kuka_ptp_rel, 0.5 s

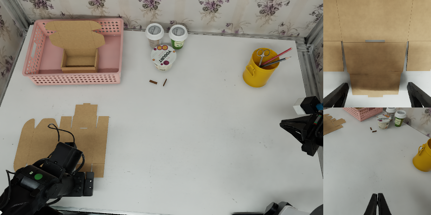R joints -43 79 57 -70 -54 -91, 249 -340 179, 53 63 -57, 76 -65 -1, 0. L joints -26 50 21 -52 -3 -24, 122 257 19, 17 -1 -98, 0 -100 1, 87. Camera -24 -2 842, 44 0 -90, -1 -100 0

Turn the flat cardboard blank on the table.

L: PTP_REL {A1 0.21, A2 0.05, A3 -0.01, A4 0.03, A5 0.01, A6 0.17}
L: GRIP(87.2)
